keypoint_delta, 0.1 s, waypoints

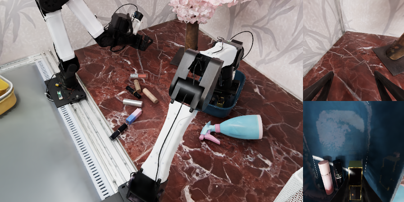R 270 700 687, 17 98 8, 88 -12 -46, 22. L -41 648 1037, 58 40 71, 77 3 -64, 93. Camera 738, 0 72 70, 100 0 0

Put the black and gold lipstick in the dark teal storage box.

R498516502493502507515497494 L500500500
